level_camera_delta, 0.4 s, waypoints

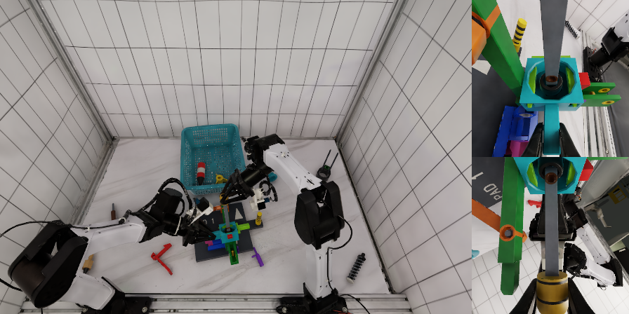R -36 664 395, -77 48 -42, 15 -50 -85, 27. L -78 778 321, 88 47 -9, 18 -50 -85, 14. Camera 886, 0 76 65, 100 0 0

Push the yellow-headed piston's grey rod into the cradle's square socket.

R502509494500500500487 L500500500500500500486
